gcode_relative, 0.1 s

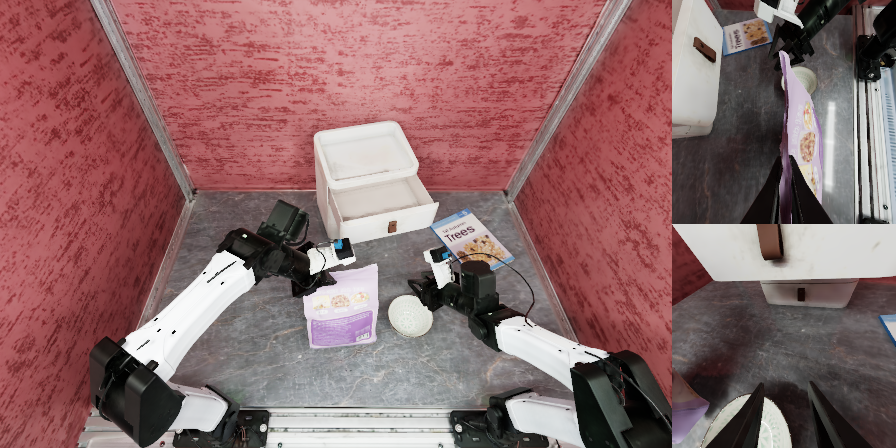R 320 -162 114, 68 52 -51, 53 -84 -15, 46. L 249 69 235, 15 -63 -76, -98 -17 -5, 12. Camera -123 60 879, 64 -1 -77, 0 -100 1

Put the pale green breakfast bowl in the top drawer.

T1 G91 G1 X-2.9 Y-3.1 Z-2.9 A0.2 B0.8 C0.7 S46.5
T2 G91 G1 X0.0 Y0.0 Z0.0 A0.0 B0.0 C0.0 S0.0
